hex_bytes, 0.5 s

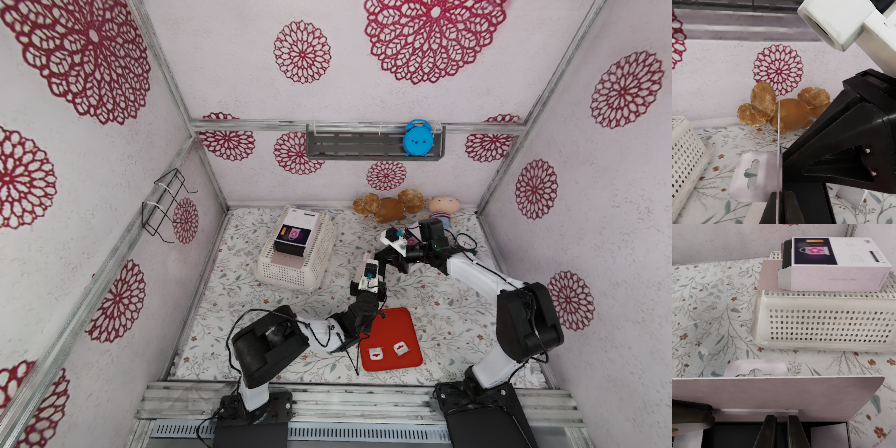R 136 745 494, -88 43 18, 21 1 98, 6. L 109 736 446, 24 4 97, 97 -2 -24, 3. Camera 937, 0 76 65, 100 0 0

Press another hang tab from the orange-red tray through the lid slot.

7E27E57B8800800800F057FF8008017FF815805FFF
